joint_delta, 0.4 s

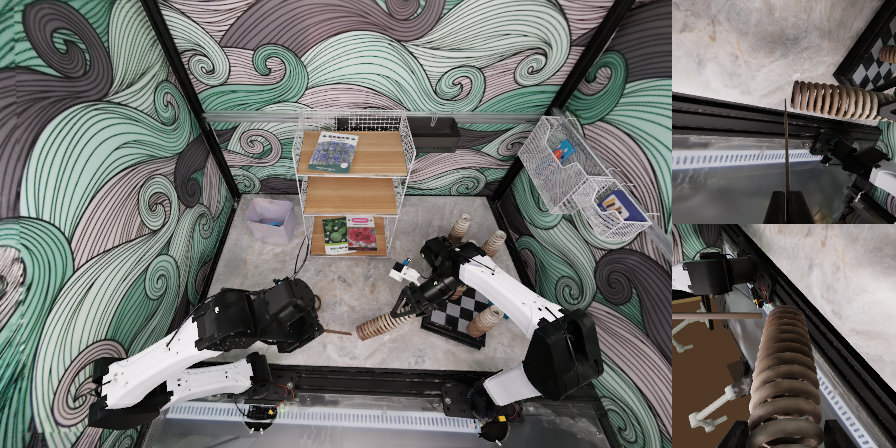R joints 26 91 69 -75 -57 -5, 163 -67 186, -43 72 -55, 23 -50 -83, 43. L joints -61 52 71 -77 3 -88, 85 128 263, 21 -49 -84, 37 -76 54, 3. Camera -101 60 897, 61 7 -79, 8 -100 -2

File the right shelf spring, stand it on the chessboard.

R499489490466424479479 L466536533463512506497
